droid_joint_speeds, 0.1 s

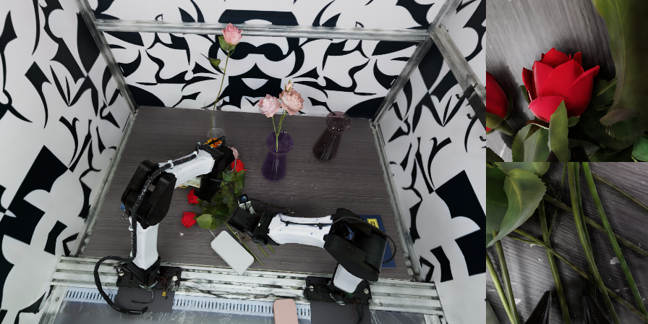R joints 65 98 51 -24 16 39, 187 -7 15, 39 17 -91, 40 -92 0, 29. L joints -30 114 80 -65 -5 -101, 280 154 28, -13 17 -98, 93 -32 -18, 3. Camera -121 -2 928, 54 3 -84, 6 -100 1

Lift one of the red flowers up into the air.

[0.00, 0.00, 0.00, 0.00, 0.00, 0.00, 0.69, 0.25, -0.13, -0.14, 0.04, -0.04, 0.22, 1.00]
